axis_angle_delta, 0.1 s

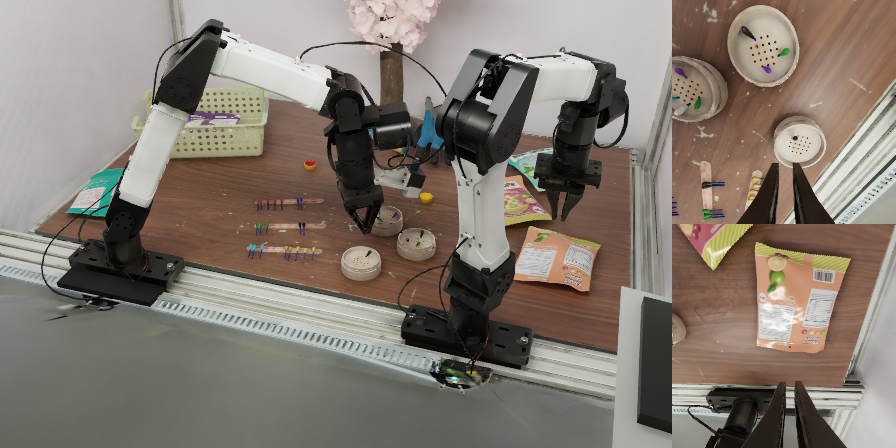R 204 -415 139, 4 1 -100, 1 -100 -1, 11. L 151 -93 82, 3 -14 -99, -89 -46 4, 14. Camera -916 -390 828, 79 26 -56, 31 -95 0

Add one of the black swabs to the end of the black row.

right position: 0.0 0.0 0.0; rotation: -0.41 -0.91 0.10 0.1; gripper: 1.1
left position: -0.4 -1.2 -1.6; rotation: 0.04 -0.17 -0.99 15.2; gripper: 1.5
